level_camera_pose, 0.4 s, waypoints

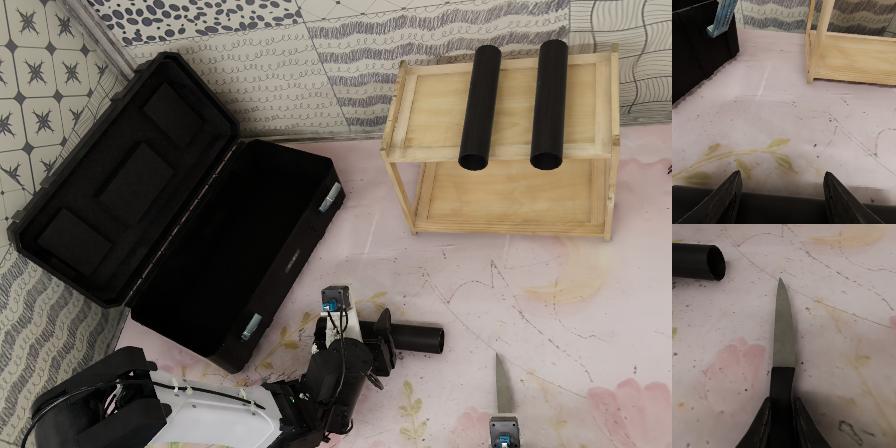R -34 846 186, 2 60 80, 100 5 -6, 19. L -210 815 393, 18 42 89, 98 -6 -17, 61. Camera 866, -25 79 56, 95 30 0
R492711297502560580600505494019 L448704348518542589598494483061

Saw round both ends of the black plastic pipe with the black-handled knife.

R478699304477545586578561489000 L446710345518550584598497480060
